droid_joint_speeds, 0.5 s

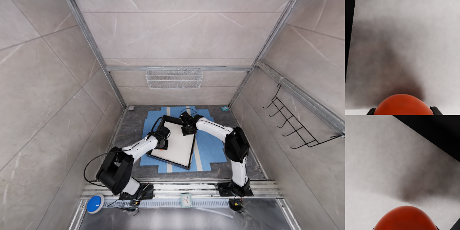R joints 37 121 96 -52 6 22, 378 -40 69, 24 7 -97, 25 -97 0, 47. L joints -30 91 53 -39 -5 -24, 278 159 48, 23 -3 -97, -9 -100 0, 48. Camera -42 90 799, 64 -2 -77, -3 -100 0

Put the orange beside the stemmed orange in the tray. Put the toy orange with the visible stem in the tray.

[0.00, 0.04, -0.11, 0.15, -0.01, 0.00, 0.16, 0.00, 0.03, -0.04, 0.07, 0.00, 0.00, 0.16]
